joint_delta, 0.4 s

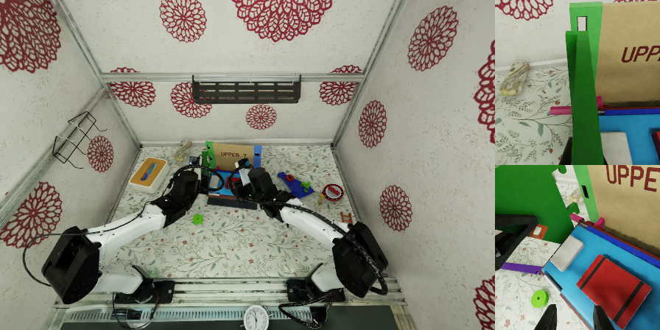R joints 38 82 55 -3 -8 18, 328 -14 208, 60 64 -48, 56 -76 -32, 27. L joints -35 80 47 8 -24 -10, 381 118 212, 92 -14 -37, -16 -99 -3, 8. Camera -130 -64 879, 64 0 -77, -1 -100 0

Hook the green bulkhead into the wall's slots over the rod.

R495542441704520385501 L505508518511496494492
